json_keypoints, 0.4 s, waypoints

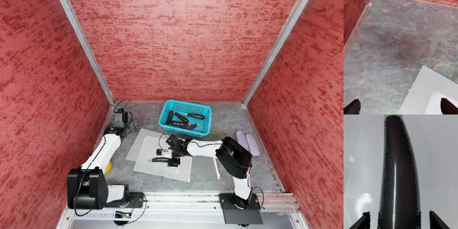R 218 70 21, 1 43 -90, 100 -2 1, 65. L 366 332 173, 66 19 -73, 26 -96 -1, 91. Camera -116 49 880, 64 1 -77, 1 -100 0
{"right": {"points": [216.8, 18.0, 129.0, 176.1, 70.5, 20.4, 260.8, 69.2, 21.1]}, "left": {"points": [286.3, 310.0, 259.6, 380.3, 279.1, 172.1, 351.2, 385.9, 173.1]}}

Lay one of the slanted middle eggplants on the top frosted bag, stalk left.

{"right": {"points": [214.3, 11.0, 187.9, 182.7, 77.1, 83.5, 268.2, 75.0, 91.7]}, "left": {"points": [286.3, 310.0, 259.4, 380.4, 279.0, 171.8, 351.2, 385.9, 172.9]}}
